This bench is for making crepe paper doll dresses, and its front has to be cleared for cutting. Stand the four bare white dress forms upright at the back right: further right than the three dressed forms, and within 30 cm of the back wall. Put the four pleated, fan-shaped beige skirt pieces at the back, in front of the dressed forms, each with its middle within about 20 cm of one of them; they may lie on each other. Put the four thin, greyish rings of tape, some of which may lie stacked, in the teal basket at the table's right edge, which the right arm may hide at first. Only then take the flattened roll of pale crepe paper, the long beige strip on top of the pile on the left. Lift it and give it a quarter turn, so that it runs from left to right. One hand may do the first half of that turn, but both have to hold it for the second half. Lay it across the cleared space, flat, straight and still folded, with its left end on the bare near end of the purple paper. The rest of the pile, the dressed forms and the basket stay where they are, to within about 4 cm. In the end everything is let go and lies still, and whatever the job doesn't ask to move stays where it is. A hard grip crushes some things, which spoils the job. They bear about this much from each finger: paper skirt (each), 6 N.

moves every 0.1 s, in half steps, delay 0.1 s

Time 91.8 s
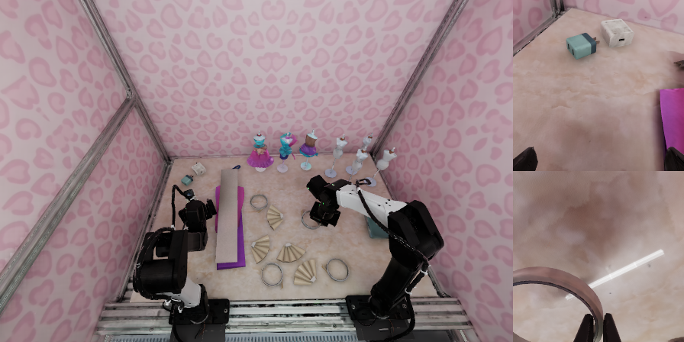C550 R565706350503600507585501448006 L430703372473547584593492535094

R591468494496546498495
R565478496498534499495
R565480496500536500495
R569480498502540501495
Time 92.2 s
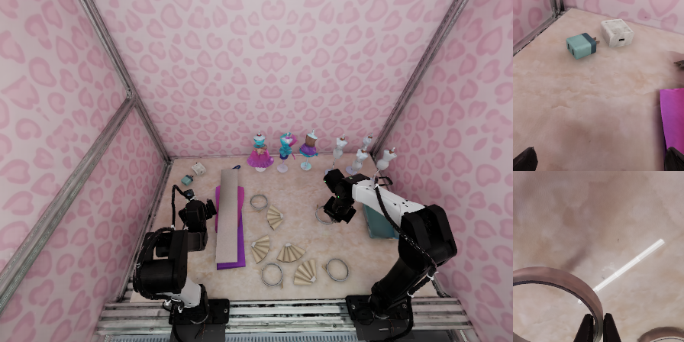C550 R578704350505600503573499432006 L430703372473547584593492535094

R554482497503532499495
R564480500504536500495
R570480501504538500495
R555482500503532499495
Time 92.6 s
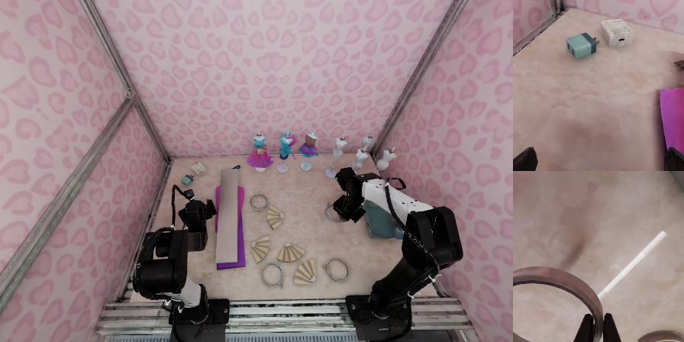C550 R587704350505600502560498420006 L430703372473547584593492535094

R565480501503536499495
R569480503503540499495
R555480502504532500495
R565480505504536500495
